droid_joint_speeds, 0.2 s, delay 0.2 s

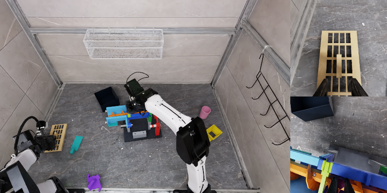R joints 38 112 100 -47 3 16, 396 -7 172, 42 28 -86, 37 -92 -11, 11. L joints 38 68 22 -4 20 23, 266 437 62, 69 10 -71, 14 -99 0, 35. Camera -115 -77 873, 65 1 -76, 1 -100 0

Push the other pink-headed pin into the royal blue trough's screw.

[0.00, 0.01, 0.00, 0.00, -0.01, 0.01, 1.00, 0.00, 0.00, 0.00, 0.00, 0.00, 0.00, 0.63]
